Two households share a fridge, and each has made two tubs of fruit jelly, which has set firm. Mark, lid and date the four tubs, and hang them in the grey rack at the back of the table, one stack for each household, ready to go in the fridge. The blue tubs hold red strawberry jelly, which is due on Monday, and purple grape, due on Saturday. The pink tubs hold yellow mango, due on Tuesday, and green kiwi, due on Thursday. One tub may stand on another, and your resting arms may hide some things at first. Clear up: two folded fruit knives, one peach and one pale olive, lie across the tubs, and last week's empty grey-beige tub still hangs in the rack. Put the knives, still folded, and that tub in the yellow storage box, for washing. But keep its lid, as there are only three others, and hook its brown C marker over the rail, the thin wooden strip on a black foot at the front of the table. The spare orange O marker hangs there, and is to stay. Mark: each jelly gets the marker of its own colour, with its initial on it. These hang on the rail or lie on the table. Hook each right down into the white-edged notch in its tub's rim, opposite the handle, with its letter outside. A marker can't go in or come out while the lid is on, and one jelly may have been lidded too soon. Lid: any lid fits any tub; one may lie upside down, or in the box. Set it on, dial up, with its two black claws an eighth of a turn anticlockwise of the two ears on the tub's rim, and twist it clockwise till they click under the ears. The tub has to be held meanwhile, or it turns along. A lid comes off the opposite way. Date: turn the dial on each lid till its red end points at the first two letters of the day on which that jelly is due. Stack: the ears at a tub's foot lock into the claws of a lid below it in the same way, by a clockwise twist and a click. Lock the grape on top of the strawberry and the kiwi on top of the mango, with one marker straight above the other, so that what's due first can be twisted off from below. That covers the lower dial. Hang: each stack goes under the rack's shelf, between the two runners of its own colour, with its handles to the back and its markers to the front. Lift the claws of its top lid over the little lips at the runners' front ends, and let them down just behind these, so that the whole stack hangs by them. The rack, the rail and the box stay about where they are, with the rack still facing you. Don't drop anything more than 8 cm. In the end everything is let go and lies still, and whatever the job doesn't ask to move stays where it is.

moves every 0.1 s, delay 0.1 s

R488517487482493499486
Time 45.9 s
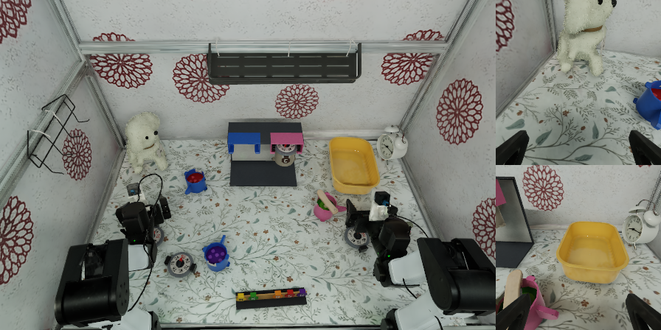C550 R593700372494518598600501506095 L419704374474536590596498528095

R476535474465485499486
R461526467457477496460
R449518465453471494466
R446521474454470491476
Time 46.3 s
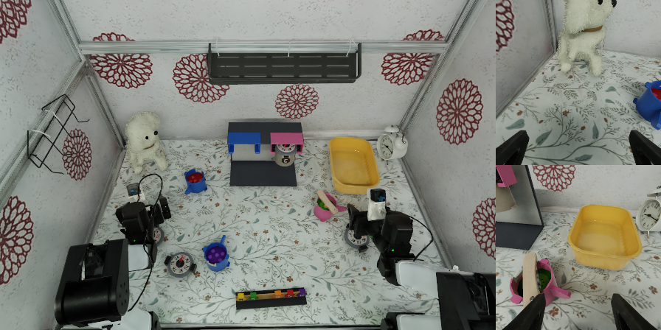C550 R587700369485538591599501516058 L419704374474536590596498528095

R448522481457471489493
R461522496468478490500
R476523507480485492500
R489521507489493496500
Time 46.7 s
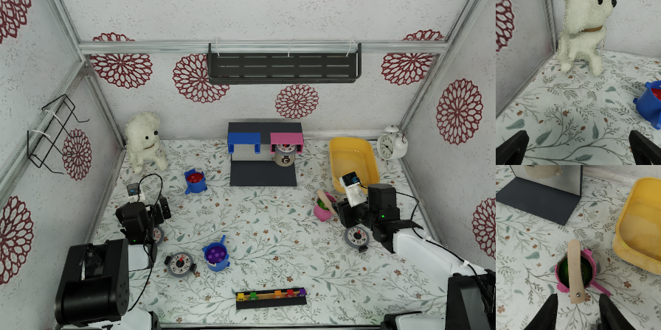C550 R573701370470566569592501540043 L419704374474536590596498528095

R494512509496497498500
R495500507
R495494507
R495491508503499500500
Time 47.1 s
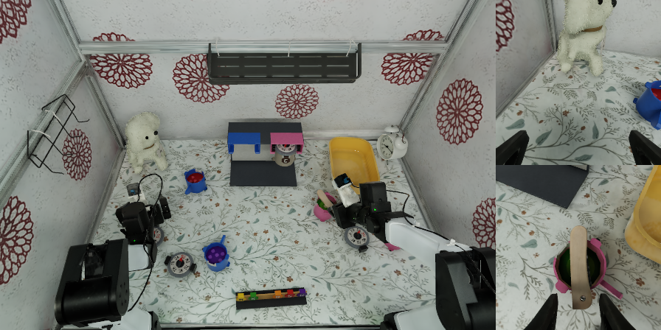C550 R572708370470573561591502542043 L419704374474536590596498528095

R495490508503499500500
R496490508503499500500
R497491507503499500500
R498494505
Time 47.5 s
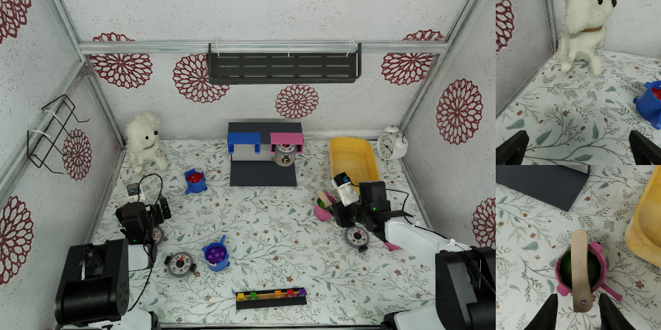C550 R571707371470572562591501542043 L419704374474536590596498528095

R498497502
R499498502
R499499502
hold
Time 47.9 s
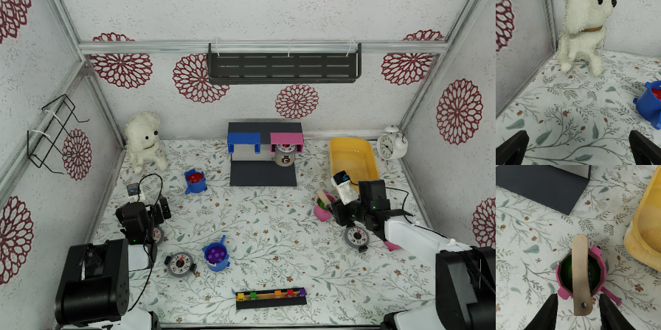C550 R571706372469572563590501543043 L419704374474536590596498528095

hold
hold
hold
R498502510502496501500
R496505521503492501500
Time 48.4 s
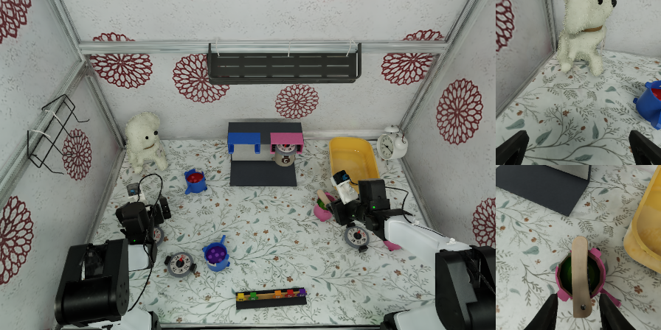C550 R571706373469571563590501543043 L419704374474536590596498528095

R492511524502493501500
R489513521501496501500
R491512513
R493510508500499502500
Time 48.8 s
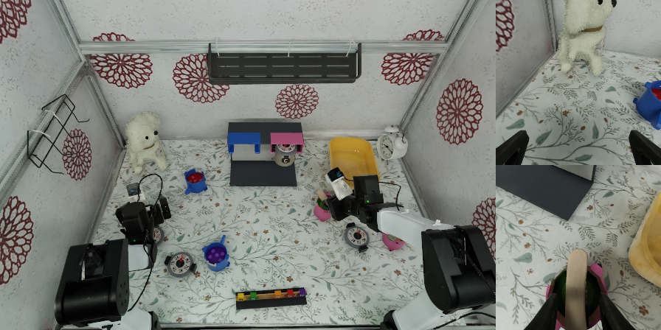C550 R569711379467571562588500548043 L419704374474536590596498528095

R495505504
R498501502
R498498501
R498498501
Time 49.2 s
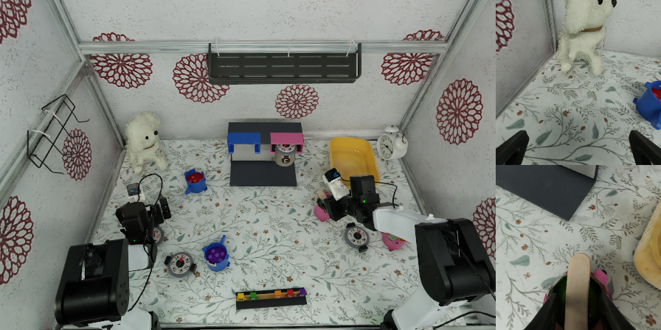C550 R568713380466571561588500548043 L419704374474536590596498528095

R498499500
hold
hold
hold
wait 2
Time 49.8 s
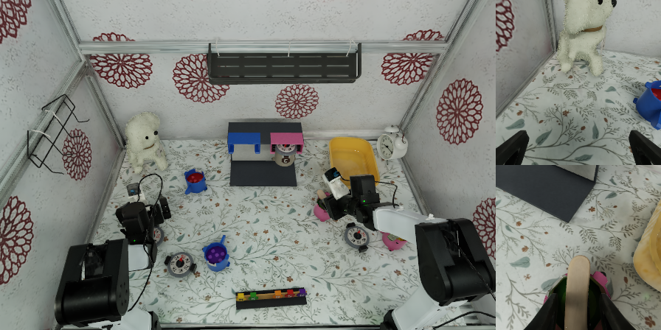C550 R568712381466571562588500548043 L419704374474536590596498528095

hold
hold
hold
R500501500499500500460
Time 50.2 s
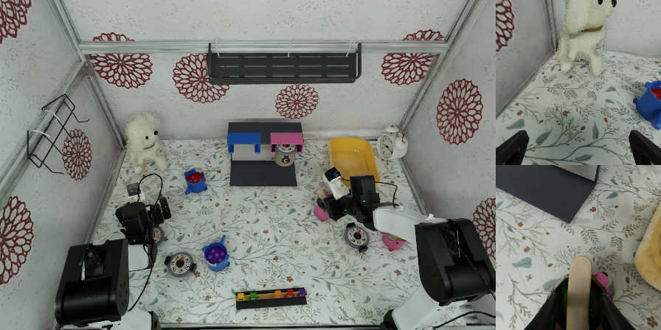C550 R567712381465571562588501548043 L419704374474536590596498528095

R500501500499500500460
R501501500499500500478
R501501500499500499479
R501501500499500499479
R501501499499500499479
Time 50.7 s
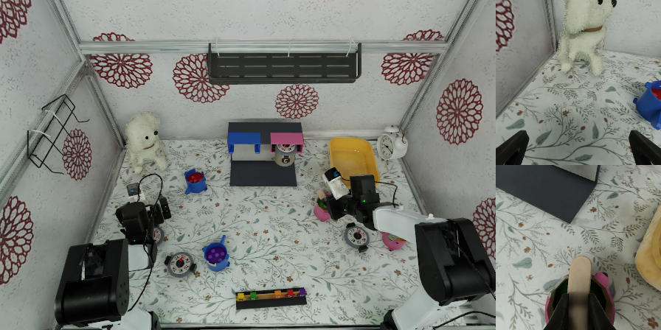C550 R567712381465571561588501548021 L419704374474536590596498528095

R502486494498501499490
R504471490497502499490
R512455500498506499490
R520443512501510499490
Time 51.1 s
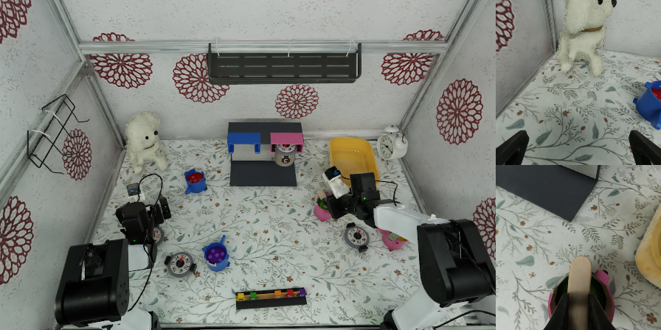C550 R567709380465573559588503548021 L419704374474536590596498528095

R532454536500515499490
R542473551497518498490
R549494564495521498490
R551509568494522498490
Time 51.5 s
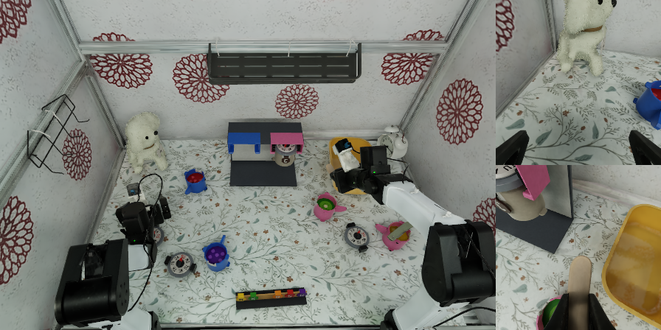C550 R573692395472569567592501538021 L419704374474536590596498528095

R550517568496522498490
R550517570498522498490
R542522570502520499490
R535528570504518499490
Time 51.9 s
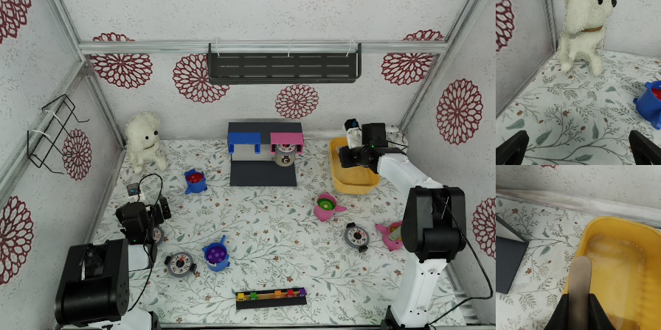C550 R586697420485571569598501520021 L419704374474536590596498528095

R526540552504515499490
R521544540504513500490
R516545518502510499490
R513541508502507499490
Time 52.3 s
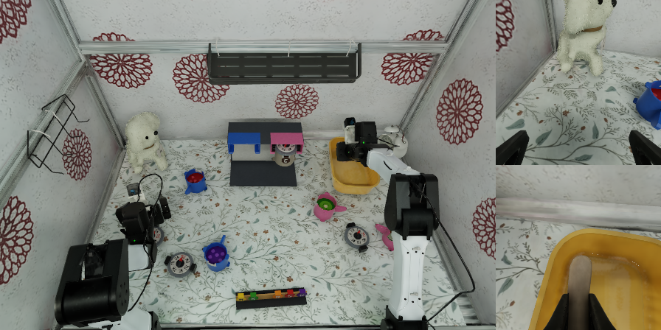C550 R591712435492572569600502508021 L419704374474536590596498528095

R511528504503505498490
R509523502502504498490
R509519502501503498490
R508518500500503498490
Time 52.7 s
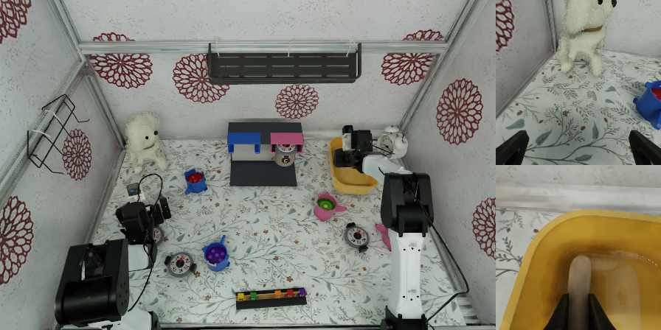C550 R592721436494572570600503506021 L419704374474536590596498528095

R508514499500503498490
R508511499500503499490
R508510498500503499490
R508510498500503498490
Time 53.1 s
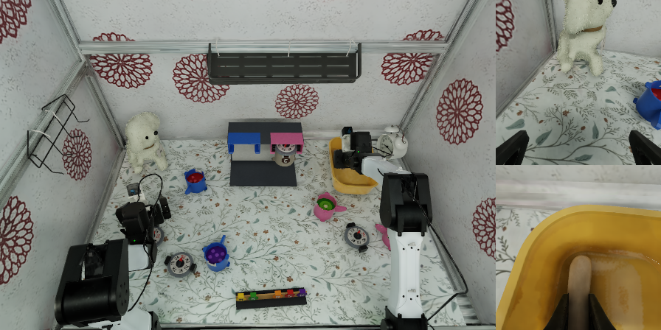C550 R592722436494571570600503506021 L419704374474536590596498528095

R508510498500503498490
R508510498500503498490
R507509498
R506506499
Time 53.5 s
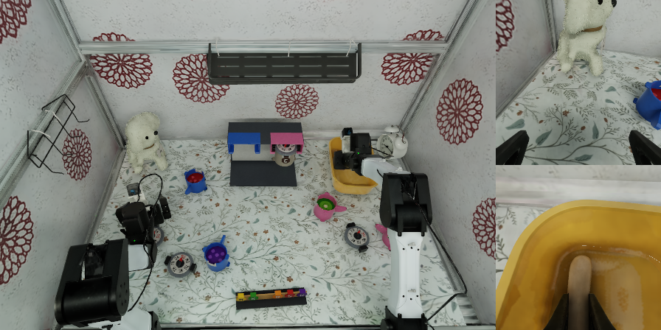C550 R592724436495571570600502505021 L419704374474536590596498528095

R505502500
R503499501
R502498501
hold
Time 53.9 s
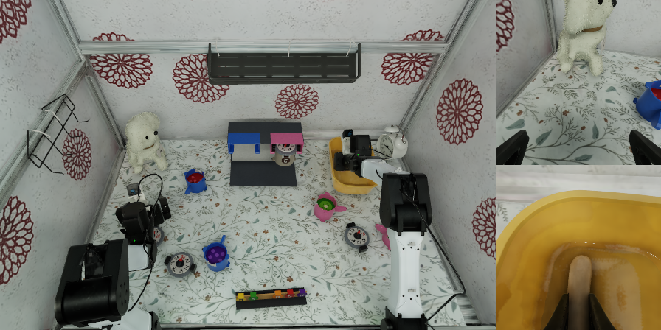C550 R593725435497571570600501503021 L419704374474536590596498528095

hold
hold
R499499500500500501514
R499499500500500501511
R499499500500499500509
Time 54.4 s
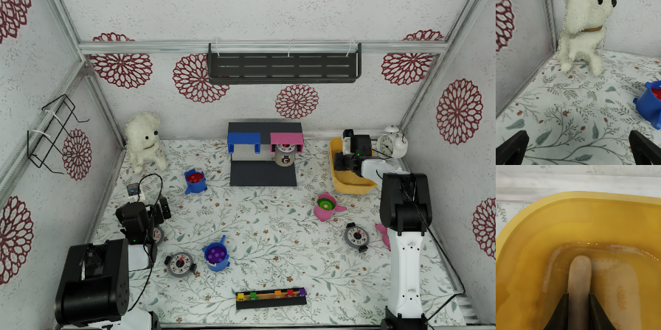C550 R594725435497571570600501503027 L419704374474536590596498528095

hold
hold
hold
R501487487499501500500
R502474475498502500500
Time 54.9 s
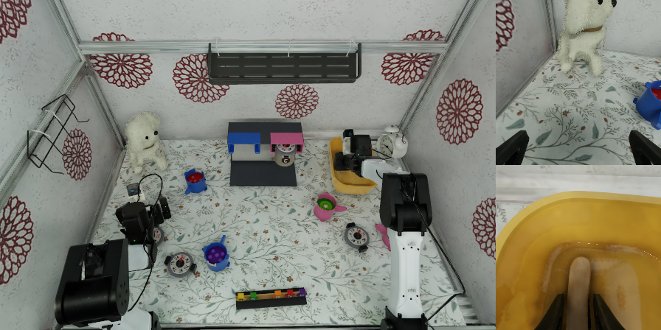C550 R594725435497571570600501503032 L419704374474536590596498528095

R500458460494510500500
R497438454491517500500
R499415452494528500500
R499407446495535500500
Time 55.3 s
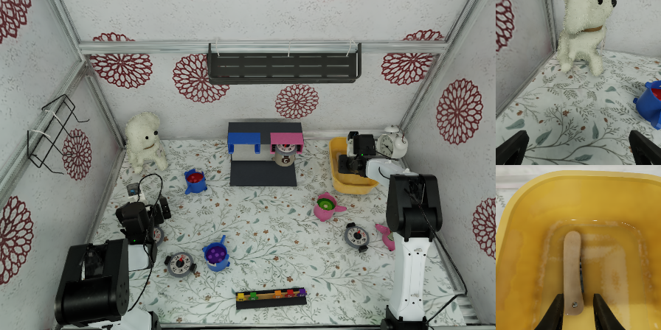C550 R595718425504576564600501493032 L419704374474536590596498528095

R503419433496540499505
R511433422497543498505
R518451413500544497506
R522465406502544496500
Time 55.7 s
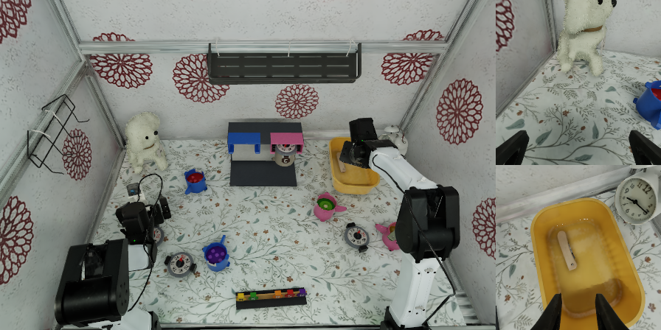C550 R594692409525576560592502460036 L419704374474536590596498528095

R523481404504540496505
R523488406507536495500
R524497408507528495500
R523501410507522495500
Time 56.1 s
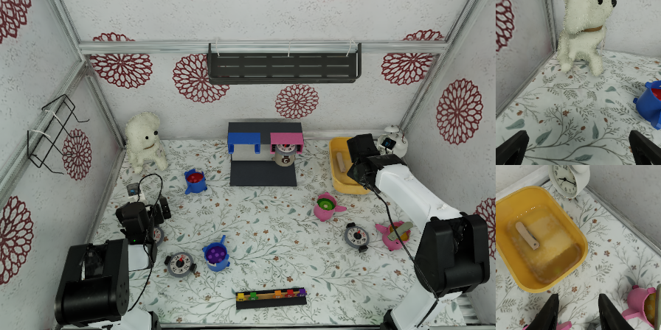C550 R599688381546575548572501431042 L419704374474536590596498528095

R524506417507514496500
R525510423507508497500
R524518442506503498500
R522524461507501499500
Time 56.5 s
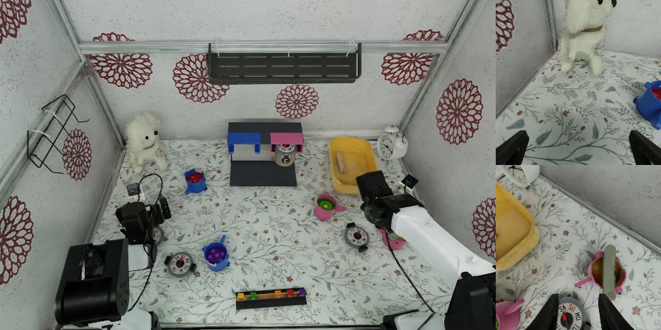C550 R606693354553572545563503422042 L419704374474536590596498528095

R522528483502501498500
R519530496498499497500
R513519504497499497500
R508511504498499498500
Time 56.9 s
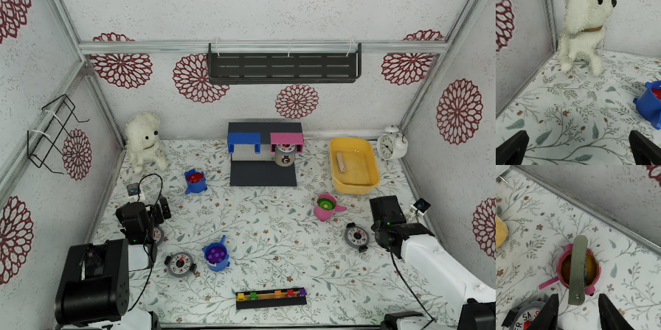C550 R613703346555571543559503420042 L419704374474536590596498528095

R503503502
hold
R501501498
R501501496
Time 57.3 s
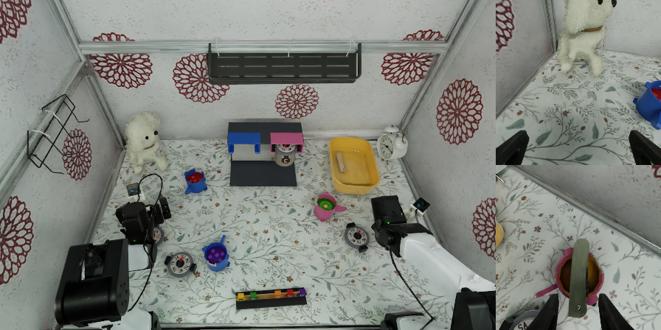C550 R615705348556571543559503420042 L419704374474536590596498528095

R501502496498499499500
R500502496
R500501497
R500499497
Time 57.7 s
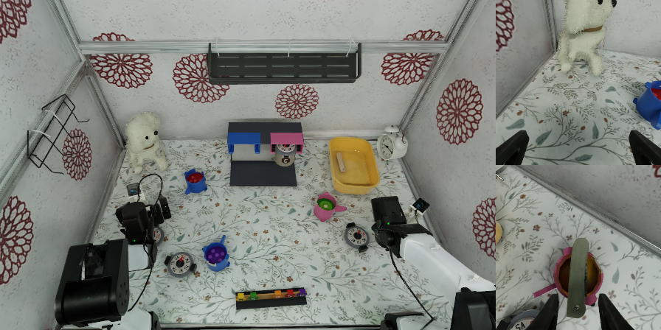C550 R615705347556571543560501420042 L419704374474536590596498528095

R500499498
R500499498
hold
hold
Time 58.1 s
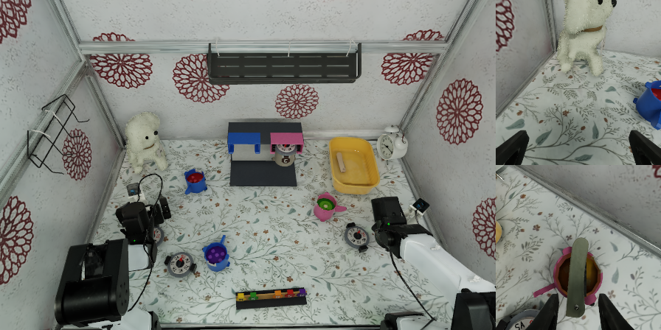C550 R615705347556571543560501420042 L419704374474536590596498528095

hold
hold
hold
hold
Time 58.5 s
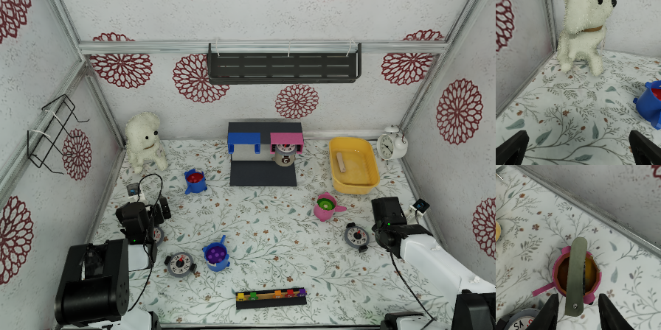C550 R615705347556571543560501420042 L419704374474536590596498528095

hold
R508499514504505499500
R516499527509510499500
R519508527507508499500
R518513524505504500500
R514510516503501499500
R509512509500500500500
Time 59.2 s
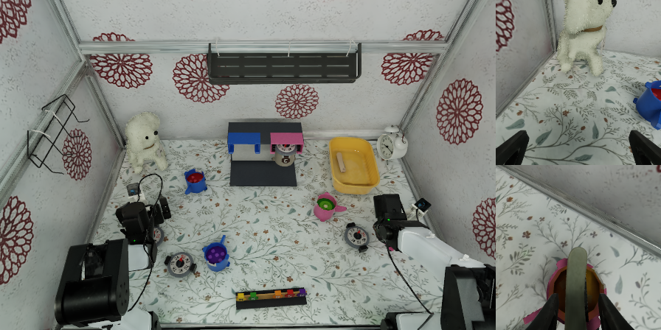C550 R620710351559571539555501416042 L419704374474536590596498528095

R504510505
R501506505
R500503505
R500503505
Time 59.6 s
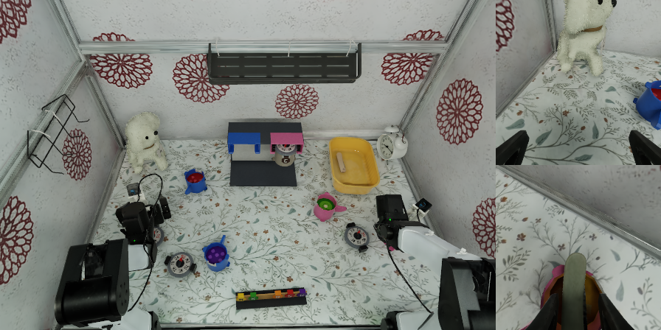C550 R621712351559571538555499416042 L419704374474536590596498528095

R500503505
R500503505
R500503504
R500501503
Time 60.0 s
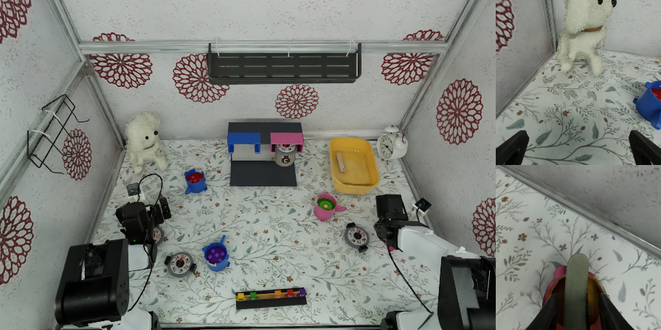C550 R621713352559571538555500416042 L419704374474536590596498528095

hold
hold
hold
hold
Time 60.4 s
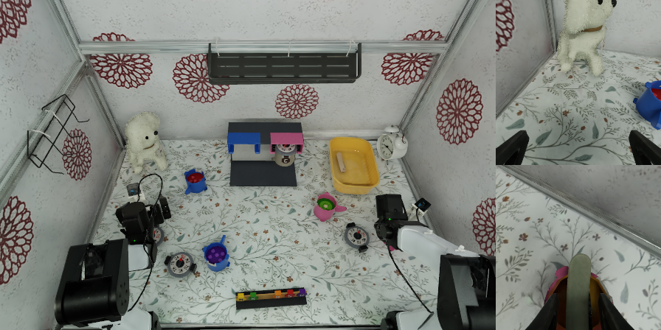C550 R621713352558571539555500416042 L419704374474536590596498528095

R500499500500500500460
R500499500500500500460
R500499500500500500479
R500500500500500500478
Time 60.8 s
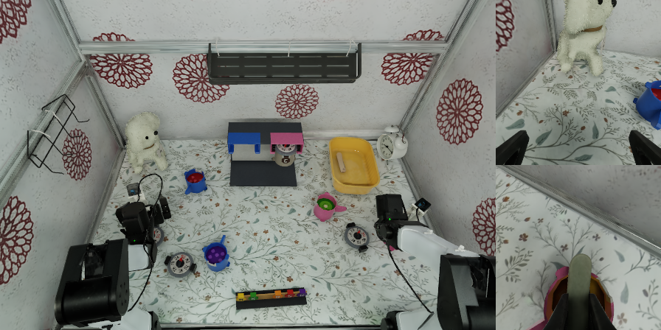C550 R621713352558571539555501416022 L419704374474536590596498528095

R500500500500500500479
R499483499499499500490
R499466497499497500490
R496451509501490500490
R493443521504483500490
R488454545502474500490
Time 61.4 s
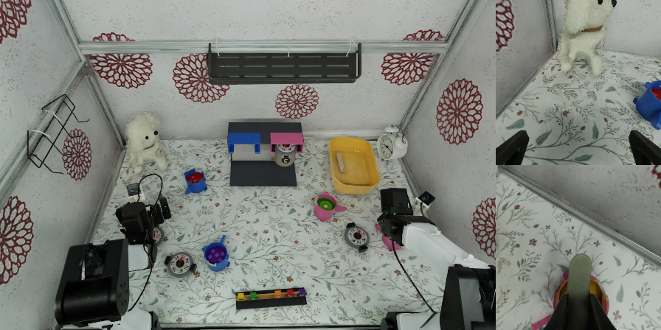C550 R621703354556571543559502419022 L419704374474536590596498528095

R484468563500467500490
R481480577499462499490
R478485584500460498490
R477488586501461498490
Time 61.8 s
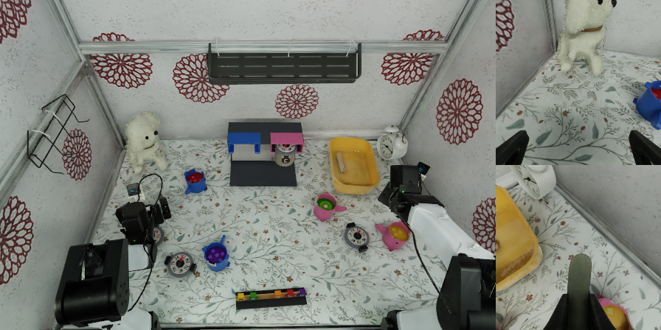C550 R618694373542572556579502439022 L419704374474536590596498528095

R477489587503462498490
R479496585503468499490
R480503581501472499490
R479510580501482499490
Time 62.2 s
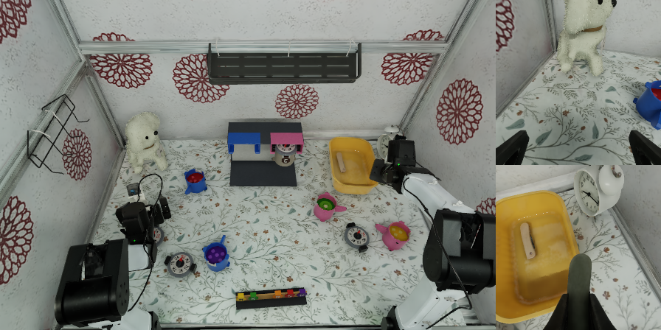C550 R613695399522573565595501467022 L419704374474536590596498528095

R476514579502490499490
R480522573503495500490
R481529569503496500490
R488534551504498501490
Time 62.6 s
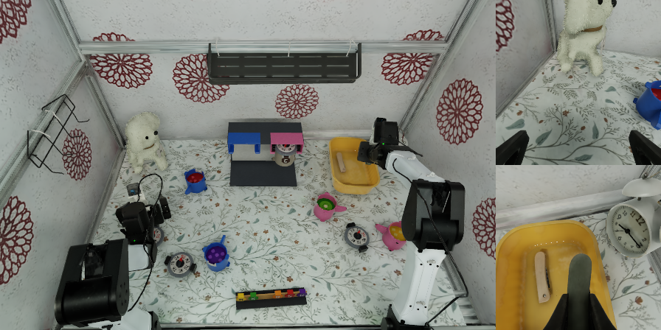C550 R609702425515571569598500478022 L419704374474536590596498528095

R495535537505499500490
R496536517503500501490
R495534510503499500490
R495525506503499501490
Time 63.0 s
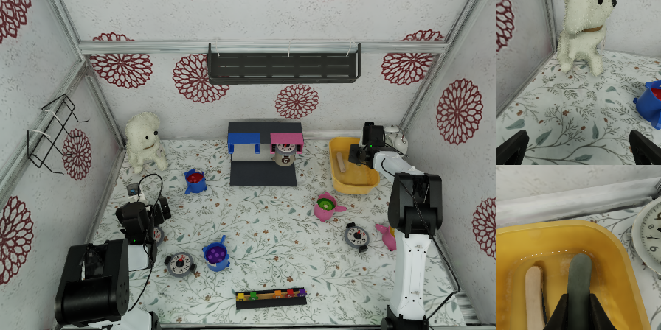C550 R608716434515572568598500479022 L419704374474536590596498528095

R494523503
R494520502501500501490
R494518502
R494513502
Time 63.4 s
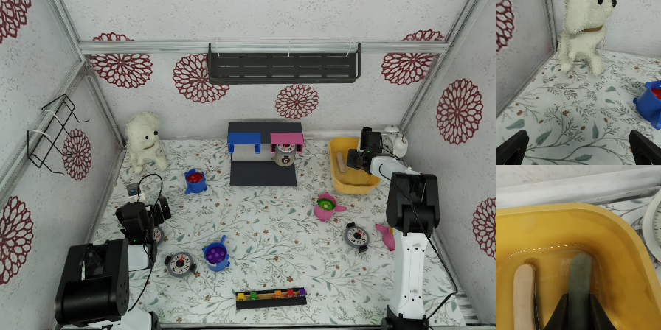C550 R608722434515572568598500479022 L419704374474536590596498528095

R494510502
R494508502
R494507502
R494508502
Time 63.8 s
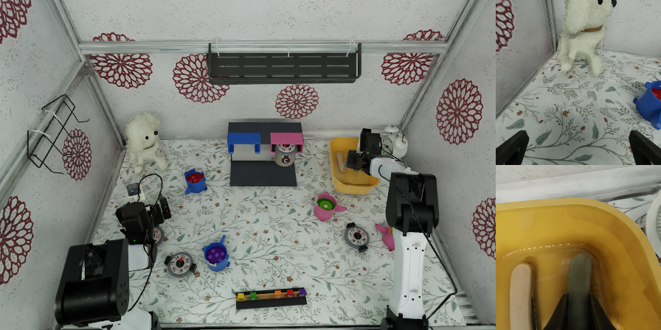C550 R608723434515572568598500479022 L419704374474536590596498528095

R494508501
R494508501
R495505500
R496501501
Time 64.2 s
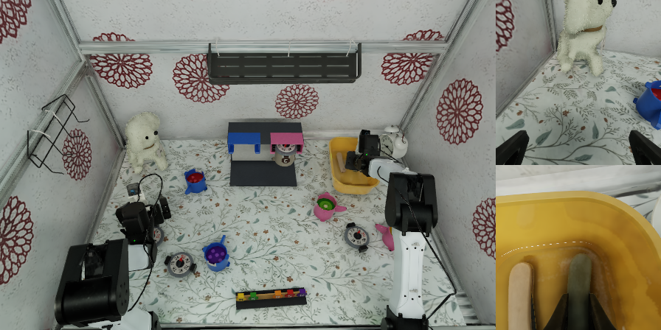C550 R607725434514572568598500479022 L419704374474536590596498528095

R499498501
R501498501
hold
hold
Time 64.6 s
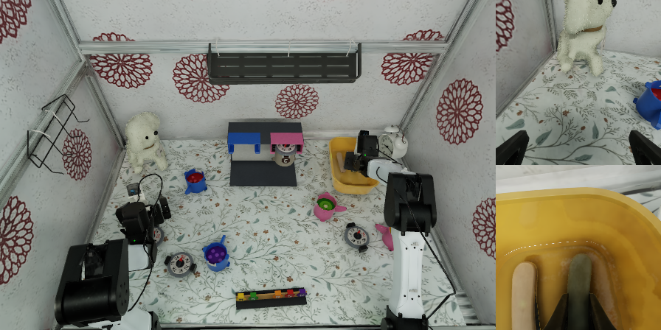C550 R606725434514572568598501479022 L419704374474536590596498528095

hold
R501499500500500500514 L515504489491508498500
R501499500500500500511 L529508477481516496500
R501499500500500500509 L552505463476524496490
L570505455474530497490
R499484492501500500500 L579509449472533499483
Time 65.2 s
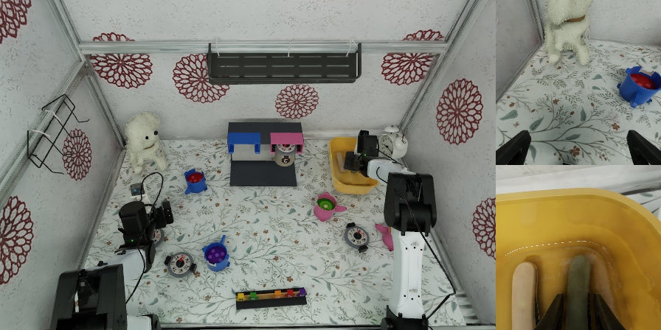C550 R606725434514572568598501479032 L427701368487545588599498515088

R497470483502500500500 L578512444470533501489
R496468479 L572510443471532504484
R495462481502500499500 L569507443473532506489
R496467491503500499500 L565510444472531510484
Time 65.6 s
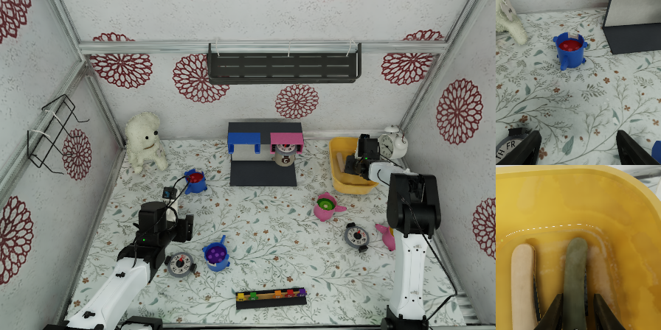C550 R606725429514573567598501479032 L453699356516563576598498481068

R496477494 L561513445472531513490
R497485495 L559511446474531516485
R498487495 L556509447476530518490
R498484498 L555505447479530519486
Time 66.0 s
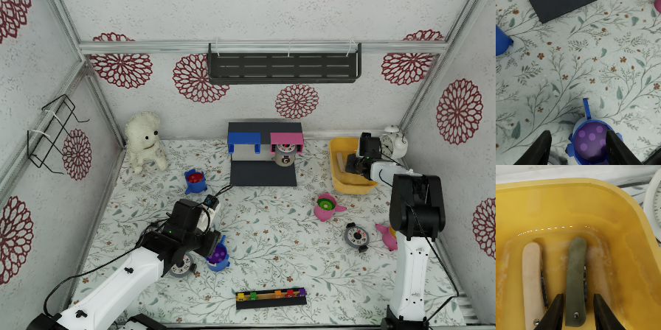C550 R606722427514573567598501479032 L478699341533580550584498446048

R498482499 L552502450481529520491
R498482499 L550502451483529522494
R498482499 L549503453485529524500
R499484499 L547504453487529525500
